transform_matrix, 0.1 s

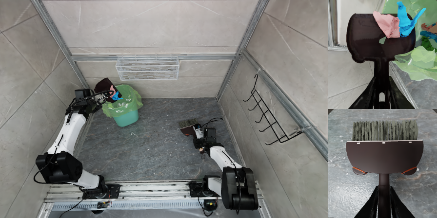R 298 -284 65, 61 18 -77, 29 -96 0, 22. L 451 376 299, 78 24 -57, -38 -54 -75, 29. Camera -121 -51 902, 64 -1 -77, -1 -100 0
right matrix: 0.739 0.291 0.608 0.298 0.227 -0.957 0.182 -0.284 0.634 0.004 -0.773 0.065; gripper: 0.022
left matrix: 0.494 -0.380 0.782 0.451 -0.804 -0.541 0.245 0.376 0.331 -0.750 -0.573 0.299; gripper: 0.029

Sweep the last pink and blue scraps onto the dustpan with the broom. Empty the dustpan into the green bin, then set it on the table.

right matrix: 0.741 0.292 0.605 0.297 0.228 -0.956 0.182 -0.284 0.632 0.003 -0.775 0.065; gripper: 0.000
left matrix: 0.420 -0.262 0.869 0.456 -0.871 -0.386 0.304 0.368 0.256 -0.885 -0.390 0.332; gripper: 0.000
